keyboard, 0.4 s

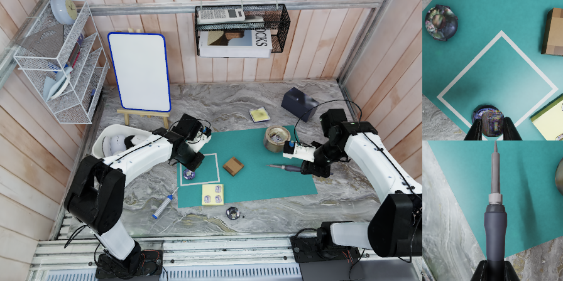R 288 749 387, -26 96 9, 31 0 95, 15. L -78 796 448, 21 94 27, 77 1 -64, 19. Camera 871, -2 83 56, 100 2 0

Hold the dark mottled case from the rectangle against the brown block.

R> x15 L> d99 f2 w17 i2 e6 l2 x11
